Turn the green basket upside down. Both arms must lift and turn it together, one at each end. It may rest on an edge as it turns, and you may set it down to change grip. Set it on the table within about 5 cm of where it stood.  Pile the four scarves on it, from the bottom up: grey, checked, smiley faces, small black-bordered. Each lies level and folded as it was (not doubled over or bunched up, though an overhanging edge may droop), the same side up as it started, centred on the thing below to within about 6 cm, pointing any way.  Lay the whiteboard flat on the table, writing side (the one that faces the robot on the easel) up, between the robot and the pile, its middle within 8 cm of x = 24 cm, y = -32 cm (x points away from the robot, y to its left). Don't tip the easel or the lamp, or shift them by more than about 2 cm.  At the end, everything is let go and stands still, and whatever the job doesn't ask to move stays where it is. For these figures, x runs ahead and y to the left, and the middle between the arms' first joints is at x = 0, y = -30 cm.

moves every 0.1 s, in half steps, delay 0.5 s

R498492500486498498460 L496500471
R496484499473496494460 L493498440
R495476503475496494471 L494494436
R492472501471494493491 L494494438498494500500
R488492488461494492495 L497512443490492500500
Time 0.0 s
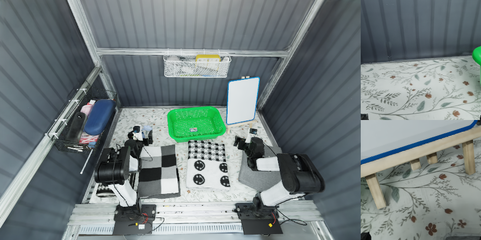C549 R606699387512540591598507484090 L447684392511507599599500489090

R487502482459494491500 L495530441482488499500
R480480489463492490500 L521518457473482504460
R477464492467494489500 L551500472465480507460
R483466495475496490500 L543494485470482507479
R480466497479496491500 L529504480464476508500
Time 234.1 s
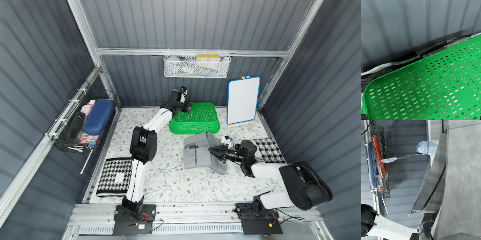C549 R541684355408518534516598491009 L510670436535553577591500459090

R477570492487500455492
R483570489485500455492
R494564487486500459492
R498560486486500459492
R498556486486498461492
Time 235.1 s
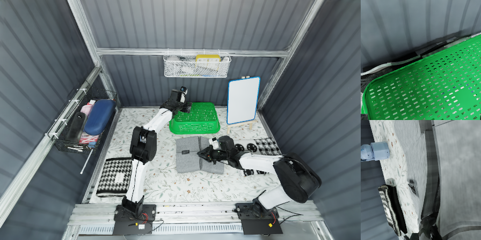C549 R529698356421554530550584479009 L510670436535553577591500459090

R490528484495494483492
R495528481494494485492
R499528480494494487492
R505528479496494489492
R505528481496494489492
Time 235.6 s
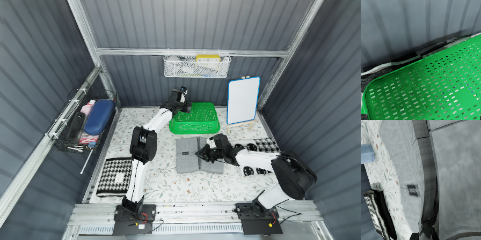C549 R527700357427563528558578477009 L510670436535553577591500459090

R505528481495494491492
R505528479495494491492
R505528481495496491492
R507526481495496491492
R507524483493498493492
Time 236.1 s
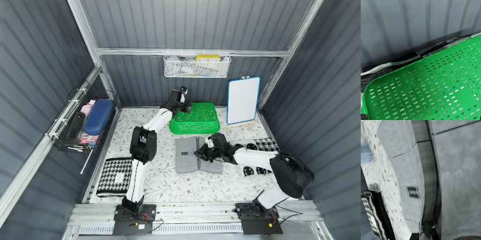C549 R525700358429564528560577477009 L510670436535553577591500459090

R508522485493498493492
R510522485493500493492
R510522485493500493492
R510520487493500495492
R510520487493500495492
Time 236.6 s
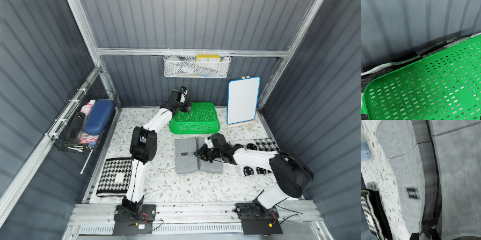C549 R525700357429565527561576479009 L510670436535553577591500459090

R508520487493500495492
R508518489495500495492
R507514491495500495492
R505512493
R505510493
R505510495
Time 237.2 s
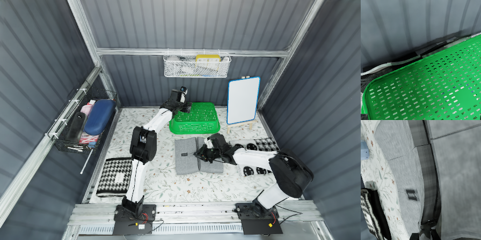C549 R525701356429565526562576479009 L510670436535553577591500459090

R505510495
R505508495
R505508495
R505508497
R505508497
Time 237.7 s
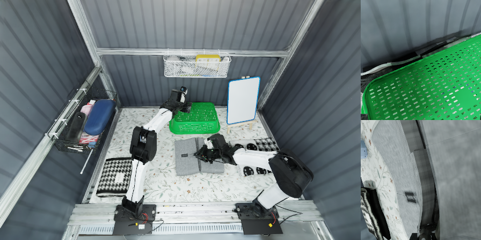C549 R525701356429566526562575479009 L510670436535553577591500459090

R505508497
R505508497
R505506497
R505506497
R505506497
R505506497
R505506497
R505506497
R505506497
R503506496
R505506497
R505506493
R506506487498502498492
R509506471498504498492
R511506455498506498492
R511508443497506495492
R513510443495506495492
R515510446495508495492
R514510448495508495492
R512508463497508495492
R511508467497506495492
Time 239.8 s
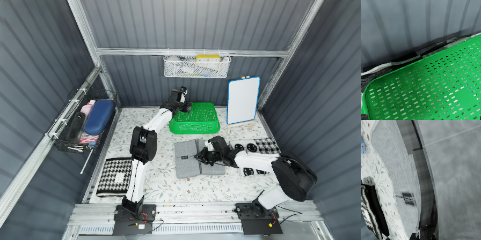C549 R526701350429566526562575479009 L510670436535553577591500459090

R511506469496506497492
R512506463494506499492
R509506471492506499492
R508508475490506500492
R506508477489506502492
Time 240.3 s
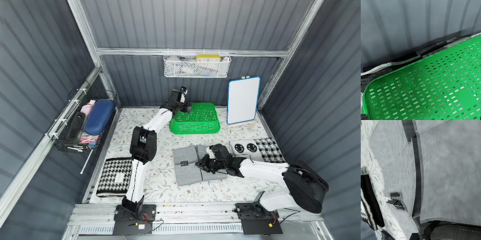C549 R527702341431567527563574479009 L510670436535553577591500459090

R507508471489504502492
R505510468489504502492
R504514472488502502492
R504518474486502502492
R504518476484502501492
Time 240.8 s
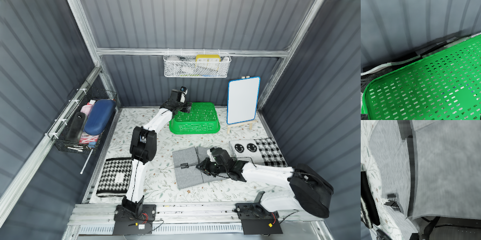C549 R527702337432567529565574481009 L510670436535553577591500459090

R504518476484502501492
R504516476484502501492
R504516476484502501492
R504516476484502501492
R504516476484502501492
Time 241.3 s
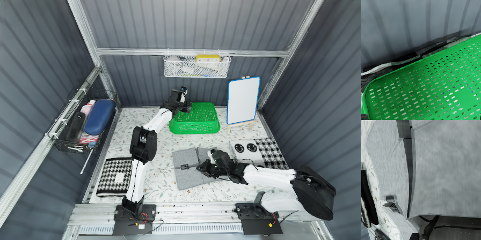C549 R528702336432566531565574482009 L510670436535553577591500459090

R506518477484502501492
R504518476484502501492
R504516476484502501492
R504516476484500501492
R504516476484500501492
R506518477484500501492
R504518476484500501492
R504516476484500501492
R506516477484502501492
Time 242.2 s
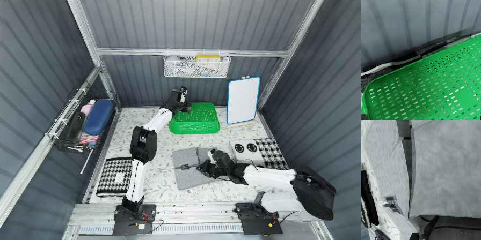C549 R528702336432566531564575482009 L510670436535553577591500459090

R504516476484500501492
R506518477482500501492
R504516476482500501492
R504516476482500501492
R504516476484500501492
R504516476484500501492
R504516476484500501492
R504516476484500501492
R504516476484500499492
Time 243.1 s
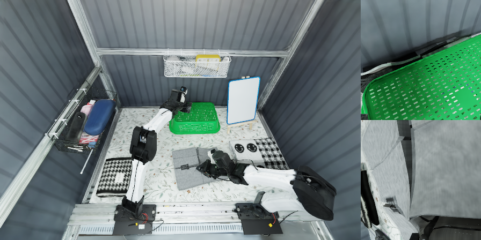C549 R528702336432566531564575482009 L510670436535553577591500459090

R504516476484500499492
R505516479484500499492
R506516477484500499492
R504516476484500499492
R505510483484500499506
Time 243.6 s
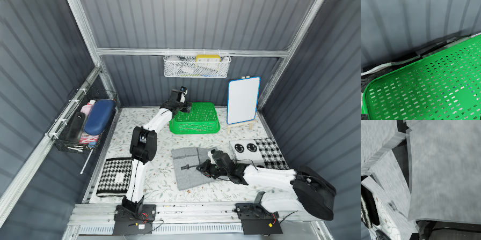C549 R528702336432566531564575482009 L510670436535553577591500459090

R504502488484500499500
R502502488484500499514
R502504488484500501500
R502504490486500502500
R508510489486502500492
R508510489486502502492
R506508489486502502495
R502502490487502504500
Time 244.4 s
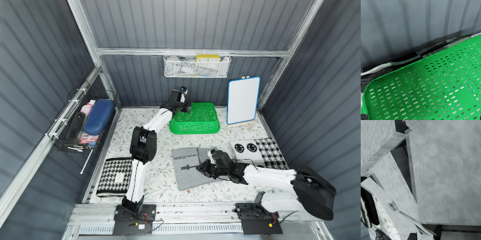C549 R527701336432567530564574481016 L510670436535553577591500459090

R502502490487502504500
R502502490487502504500
R504502490487502504506
R503502492487502504506
R504502490487502504512
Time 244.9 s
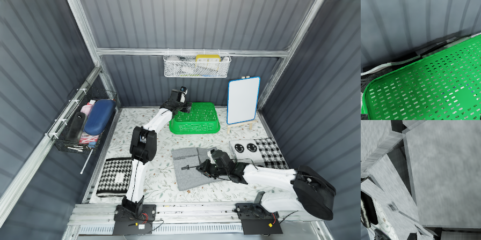C549 R528702335433568529565573481012 L510670436535553577591500459090

R506504491488502502509
R508506489488502502513
R510508489486504500510
R512508488486504500515
R514510488484504497511
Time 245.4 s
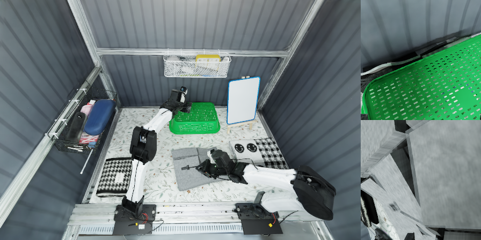C549 R527701335432567529565574481018 L510670436535553577591500459090

R516510486484504497516
R516512486483506495512
R519512485483506495517
R521512485483506495512
R523510485483506493515
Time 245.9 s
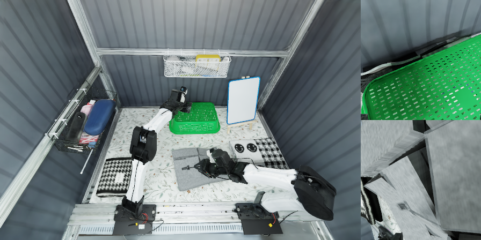C549 R526699336430566529564575483038 L510670436535553577591500459090

R523510485481506493510
R529510486481512491506
R532508487481518491500
R536496488481524491500
R538482488483528493500
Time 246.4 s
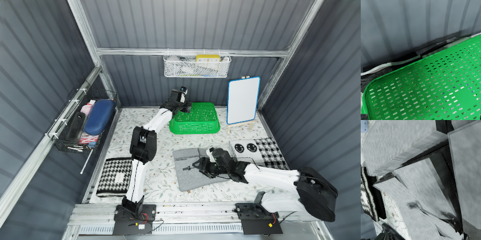C549 R526697335429565528563576484064 L510670436535553577591500459090

R536464490485530496500
R527444496490530500500
R512404512498528512500
R490356537512528526500
R472356548517524533500
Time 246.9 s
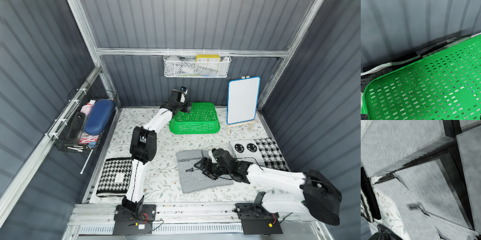C549 R531698333436572528568569476069 L510670436535553577591500459090

R467342555522524538500
R463368553520518538500
R465348557524520540500
R459360556526518543500
R455370554525516545500
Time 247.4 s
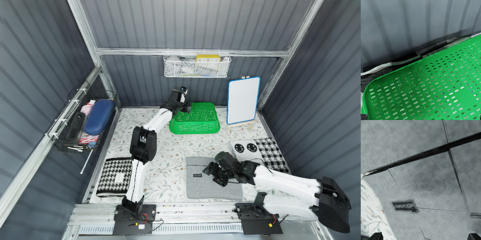C549 R541698326453585523576553462069 L510670436535553577591500459090

R457370554527516545500
R457360556527518545500
R454358560529518547500
R452368559529516547500
R455386554527514545500
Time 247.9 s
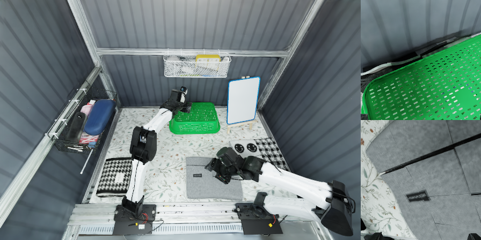C549 R543689327455586525575552458069 L510670436535553577591500459090

R455392552525512545500
R453390553527512545500
R451390553527512547500
R452398547526510543500
R455420539523506536500
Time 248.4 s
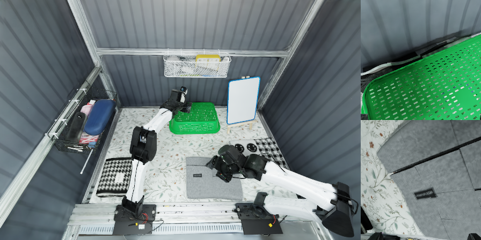C549 R543685328456585527574552457069 L510670436535553577591500459090

R463446531518502527500
R470466526513502520500
R475472518512500516500
R480478513508498511500
R484486510507498509500
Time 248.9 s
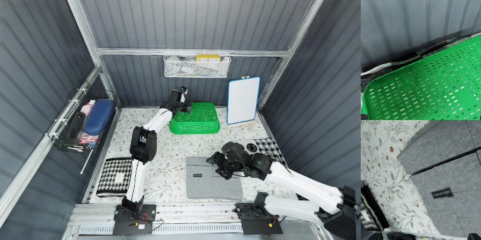C549 R542677331450580533567561456069 L510670436535553577591500459090

R489492504505498505500
R495496503
hold
R502504498
R503506496
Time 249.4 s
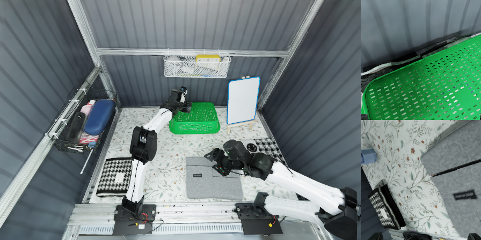C549 R538673334444573538560568459069 L510670436535553577591500459090

R502506498
R502506498
R502506498
R502506498
R504506499
R504506499
R502504529505496493521 L493504503497494495500
R501502559514492490521 L489510504493490491500
R499498585518486487511 L485514508488484486500
R489484571519484493500 L485516508490486488500
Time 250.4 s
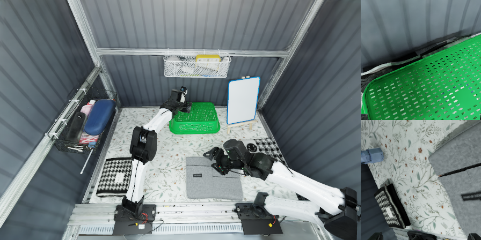C549 R537671335442571539559571460069 L510670436535553577591500459090

R489474571519486495500 L477522515486482488500
R492478576517490495500 L470526522486478486500
R500486589516494490500 L465532527482474483500
R501490573513496492500 L468534521484478487500
R501488573514494490500 L468534521484476487500
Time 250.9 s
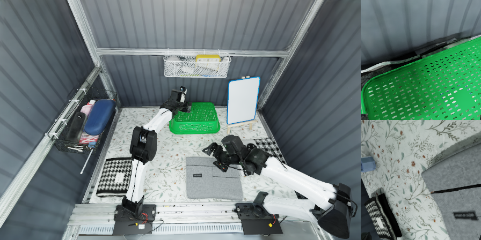C549 R540675343447574541565567463089 L510670436535553577592495461090

R500486579514496488500 L468534521482476485500
R503488596514498486500 L466532525482474483500
R504492578512500488500 L468532521484478485500
R504492576512498486500 L469538515484476485500
R503488582512498486500 L472542510482474485500
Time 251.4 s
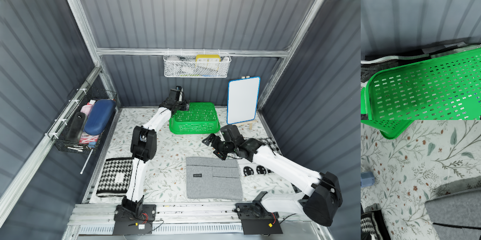C549 R541676357452575545571564469089 L506672439531555577595485473090

R503488598513498484500 L474544510480472483500
R506494576510500485500 L476536508484476487500
R505496572508500485500 L478532509487480490500
R502496575510498485500 L479530507489484492500
R501492595513498484500 L481528507491486494500
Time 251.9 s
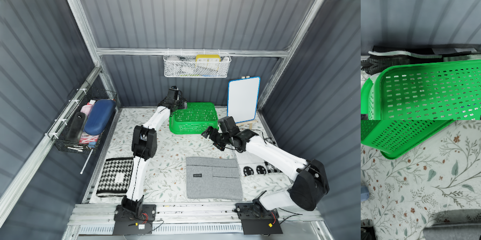C549 R542676372458576549577559475089 L501676442527559577595473488090

R505498574508500485500 L483526507492490497500
R505500574508498485500 L485522506494492499500
R504500576508498485500 L487520506494494499500
R503498594510498485500 L489518506496494501500
R507504572508500487500 L489518506496494501500
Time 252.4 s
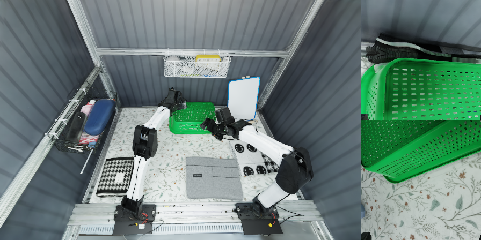C549 R542675388464576554582554479089 L500679443524561575594465499090

R509510568506498487500 L489518506496496501500
R508508574508496487500 L489516504
R507504594512496488500 L492512501
R509508572508498489500 L496504499
R511514569508498489500
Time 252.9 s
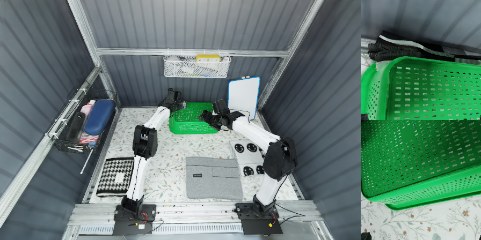C549 R542675402469575559586549483089 L499680443523562575593464501090

R510512575510498489500
R512512591512498490500
R515514573507500491500
R516516553505500493500
R512512538505500495500
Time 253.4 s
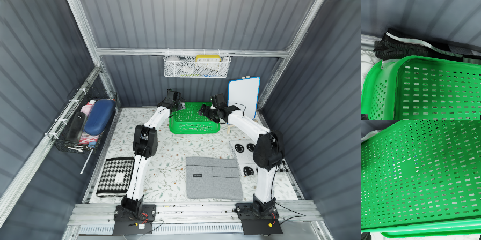C549 R544676416473573563589544487089 L497682444521564574593465504090

R515512549507498493500
R518516564510496489500
R527524575510498487500
R527528571510498489500
R520522552507498491500
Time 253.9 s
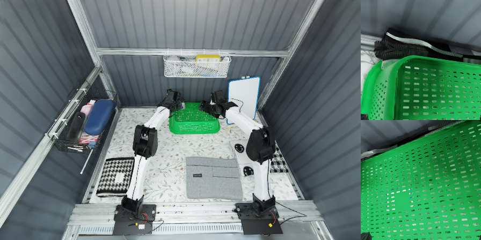C549 R546677429476570567591540491089 L497682444521564574593465504090

R513516545507498493500
R510508542509498495500
R510508542509500497500
R512514538505500497500
R511516534
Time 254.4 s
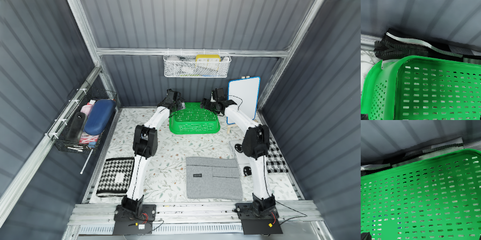C549 R550680439479568570593535494089 L497682444521564574593465504090

R509516530504500499500
R508518524
R506518523502502498500
R506518527
R505520521
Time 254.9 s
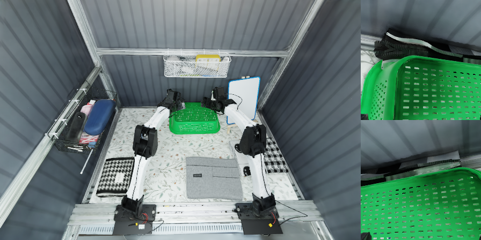C549 R552680446480565573595532497089 L497682444521564574593465504090

R504516515
R505518509
R505516507
R505516507 L500496502
R505516507
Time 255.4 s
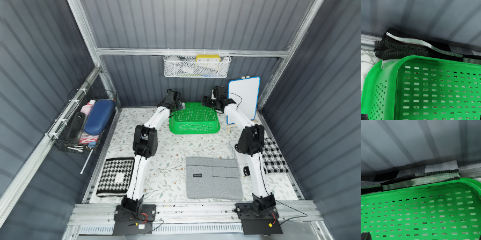C549 R553681449480564575595531498089 L497683444521564574593465504090

R505516507 L500496502
R503514505
R502506500 L500496500
hold
R498496500
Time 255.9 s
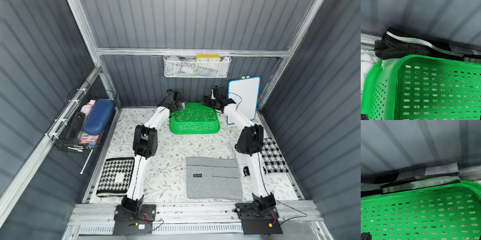C549 R553681450481564575595531498089 L497683444521564574593465504090

R498496500
R498496500
R498496500
R498496500
R498496500
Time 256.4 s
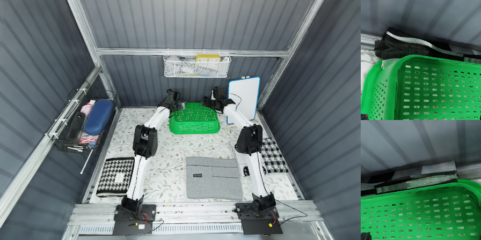C549 R554684451481565574595531497089 L497683444521564574593465504090

R498496500
R500496500
hold
R506498501 L502502502
R512502500500502500500 L505506507
R520506499498504498500 L506512511
R531512499496506497500 L507518517502500500500
R535512499496508497500 L507526519
R536514500496508497500 L505538517
R527516498 L504552515
R516518499500504500500 L502556511
R508520499 L503564509
R506512503 L501572504493500503500
R505502505508500501500 L502570502493498503500
R505494505508500501500 L502566502493498503500
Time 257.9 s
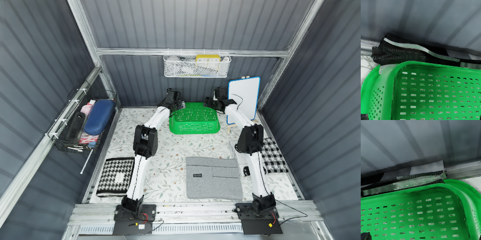C549 R559687451485567573595529493089 L498682446522561576593464503090

R506492503508500501500 L504560503493498503500
R504488501 L502552502493498503500
R501490496502500500500 L506550501493498503500
R497492493 L512552500491498505500
R495492491 L514550500491500505500
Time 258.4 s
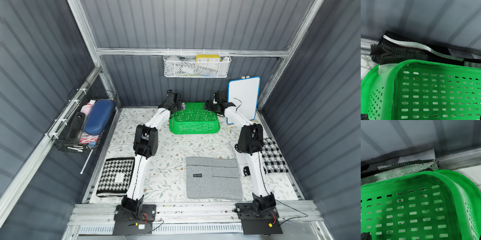C549 R560694450486569571596528491089 L498685446522561576593464503090

R493492493 L516548501491500505500
R497492493 L512540502493500503500
R499492494 L508532503495498503500
R499492494 L504530503495498503500
R499492494 L504532503495498503500
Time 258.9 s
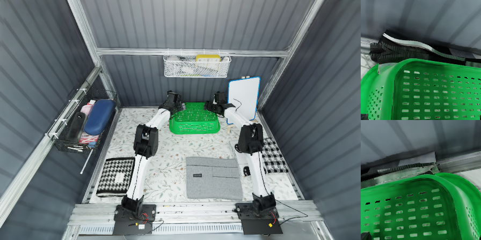C549 R560694451486567573595529492089 L499687446522561576593463503090

R499492494 L504532503495500503500
R499492494 L504530503495500503500
R499492494 L504528503
R499492494 L504520501
R499492494 L504512499
R499494494 L505506497
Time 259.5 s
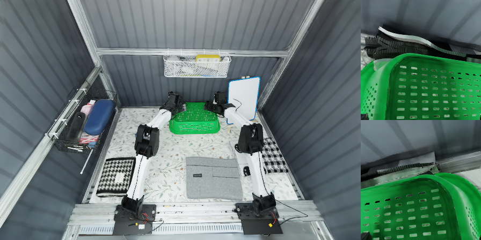C549 R560694451486567573595529492089 L500689446522562576593463503090

R497494495 L505502497
R496494497 L505502497
R496494499 L505504497
R496494501 L505502497
R496494501 L504502499
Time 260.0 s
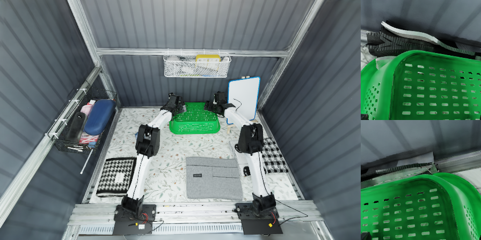C549 R560694451487567573595529491089 L500692447520563575593465504090

R496494501 L504504499
R498494502 L502502498
R498496502
R500496502 L502502498
hold
